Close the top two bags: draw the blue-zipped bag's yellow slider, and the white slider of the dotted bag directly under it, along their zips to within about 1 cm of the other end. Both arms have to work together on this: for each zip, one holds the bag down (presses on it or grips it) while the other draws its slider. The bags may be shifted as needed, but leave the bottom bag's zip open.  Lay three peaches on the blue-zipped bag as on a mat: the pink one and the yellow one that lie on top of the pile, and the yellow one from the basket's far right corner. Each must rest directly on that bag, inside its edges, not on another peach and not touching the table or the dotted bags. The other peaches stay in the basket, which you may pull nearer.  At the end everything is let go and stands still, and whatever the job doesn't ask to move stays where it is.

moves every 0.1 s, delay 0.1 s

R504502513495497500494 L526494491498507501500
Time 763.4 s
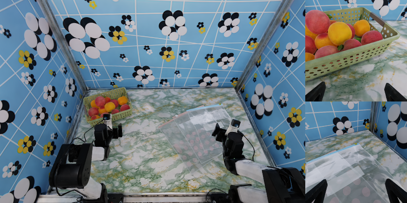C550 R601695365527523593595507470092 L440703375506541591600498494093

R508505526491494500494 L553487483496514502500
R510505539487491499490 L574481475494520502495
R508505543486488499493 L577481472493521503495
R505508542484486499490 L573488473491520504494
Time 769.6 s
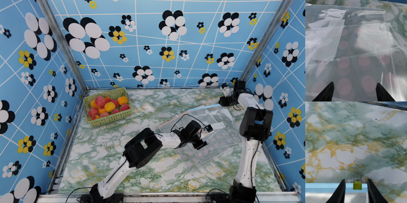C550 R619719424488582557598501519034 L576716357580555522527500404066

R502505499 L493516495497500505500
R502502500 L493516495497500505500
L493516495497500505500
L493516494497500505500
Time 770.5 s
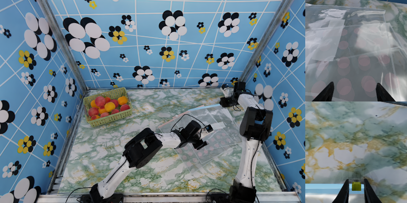C550 R620720424488582556598502519020 L576716357580555522527500404066

R482499496499500500492 L493513494497500505500
R473499494499500500492 L493513494497500505500
R467497492499500500492 L492514494497500506500
R460495490 L492514495497499506500
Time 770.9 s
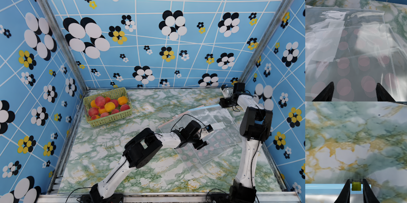C550 R618721424487581558598502520019 L576716357581555522527500404066

R456496489497501499490 L492514495497499506500
R453496488496502500490 L492514495497499506500
R452497487496502500490 L492513495497499506500
R452498486496503501490 L492513495497499506500
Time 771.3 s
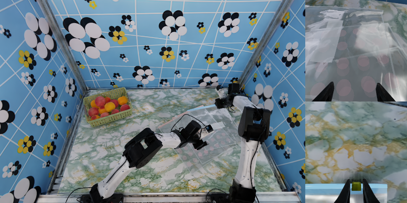C550 R610720423487580559598500522019 L576716357580555522526500404066

R452499486495504501490 L492513496497499505500
R452499485495504502490 L492513496497499505500
R450498484494505502490 L492513496497499505500
R451499482494505503490 L492513496497498506500
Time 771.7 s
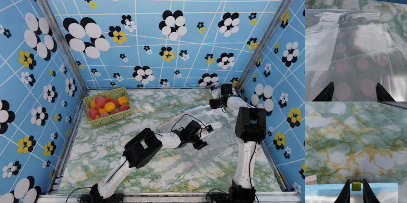C550 R600720423487579560597498524019 L576716356581555521526500403066

R453498481494506503490 L492513497497498505500
R453498480494506503490 L492513497497498505500
R452498480494506503490 L492513497497498505500
R452498479494506503490 L491513498497498505500
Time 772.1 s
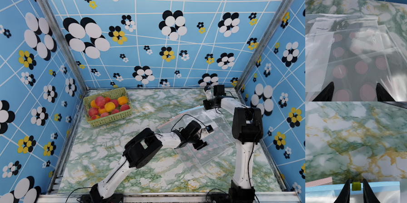C550 R590720421488579560597497524019 L576716356581555521525500403066

R452499479494506503490 L492513498497498505500
R452499478494506504490 L491513498497498505500
R453499478494506504490 L491513498497497505500
R454499478494506504490 L492513498497497505500
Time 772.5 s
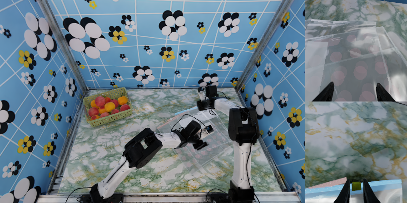C550 R580720420488579560597496524020 L576716356581556520525500403066

R454499478494506504490 L492513498497498505500
R456500478494507504490 L492513498497498505500
R459499479494507504490 L492512498497498505500
R465499479494507504490 L492513498497498505500
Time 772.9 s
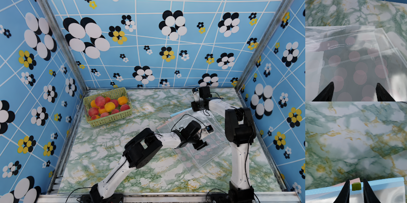C550 R571720418488579560597496525020 L576716356580556521525500403066

R470499480494507504490 L492513498497498505500
R476500481494507504490 L492513498497498505500
R479499482494507504490 L492512498498498504500
R480499483494507504490 L493512498498498504500
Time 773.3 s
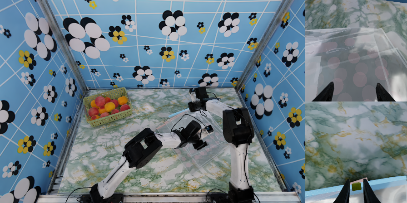C550 R567720417488580559597496525020 L576716356580556521525500403066

R481499483494507504490 L493512498497498504500
R482499484494507504490 L494499498499498502500
R483499484495507504490 L496486499500498500500
R484499484495507504490 L497474500501498498500
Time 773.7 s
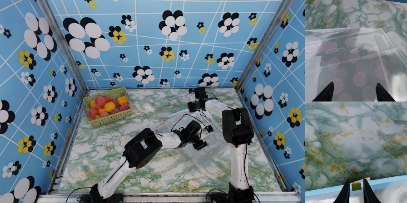C550 R566720417488580559597496525020 L576716356580556521525500403066

R484499485495506504490 L500462501502499496500
R485499485495505504490 L501463502502499495500
R488499486495504504490 L503465503503499494500
R493499489496503503490 L505465505504499493500
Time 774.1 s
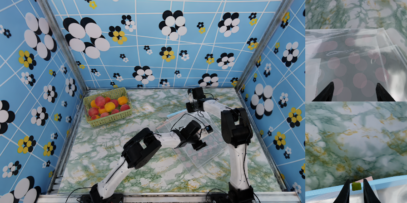C550 R563720415490581558598497521020 L574716355578559520526499403066

R498498494498502503490 L506465505504499493500
R501498496498501502490 L506465506504499493500
R502498499 L506465506504499492500
R502498502 L507466506504499492500
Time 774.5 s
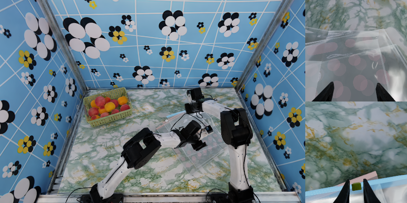C550 R561720412490583555598500518020 L574716354577560520526499403066

R503498504 L508467507504499492500
R503498504502498499490 L509468508505499492500
R503498504502498499490 L509469508505499492500
R502498504502498499490 L509472507505499493500
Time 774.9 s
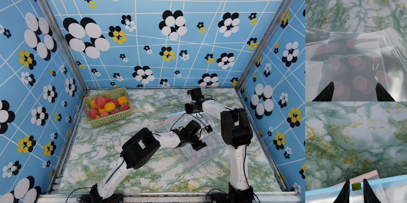C550 R561720412489583555599502517020 L573714354578560520527498404066

R501498504502498499490 L508478507505500494500
R501498504502498499490 L507486506504500495500
R501498504 L505493504503500497500
R501498504 L503495503
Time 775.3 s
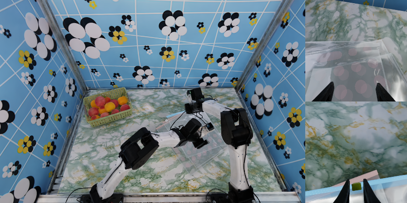C550 R560720412488583555598502519020 L575709355580555522527499404066

R501498504 L502498502
R502498504 L501499501
R502498504
R502498504
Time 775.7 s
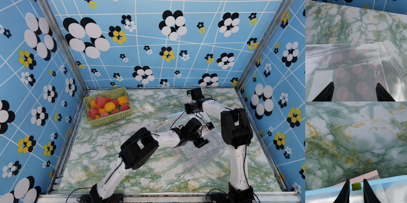C550 R560720412488583554598502520020 L575708356581554523527500404066

R502498503
R502498503
R502498503
R502498503
R501499503
R501499502
R501499502
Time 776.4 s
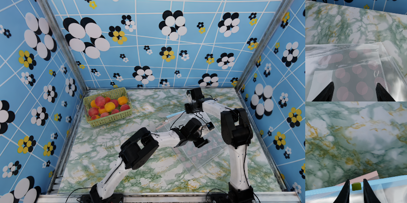C550 R560720412487582555598502520020 L575708356581554523527500404066

hold
hold
hold
R500500500500500500514 L486501501499495501500
